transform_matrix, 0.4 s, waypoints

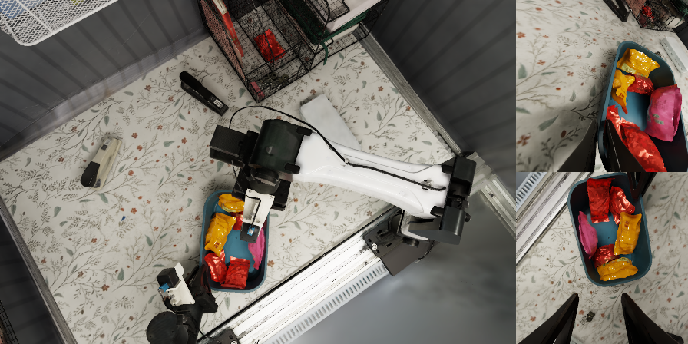R 259 -25 160, -21 30 -93, 76 65 4, 54. L 197 183 68, 58 -47 -66, -35 -88 32, 9. Camera 231 -6 774, 13 -9 -99, -55 -84 0
right matrix: -0.620 0.757 -0.208 0.259 0.697 0.653 0.296 -0.025 0.360 0.038 -0.932 0.160; gripper: 0.054
left matrix: 0.733 -0.351 0.583 0.197 -0.049 -0.882 -0.469 0.183 0.679 0.315 -0.663 0.068; gripper: 0.009

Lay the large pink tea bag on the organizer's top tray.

right matrix: -0.802 0.461 -0.381 0.213 0.453 0.884 0.116 0.035 0.390 -0.079 -0.917 0.114; gripper: 0.055
left matrix: 0.730 -0.350 0.587 0.198 -0.049 -0.883 -0.466 0.184 0.681 0.311 -0.662 0.068; gripper: 0.005
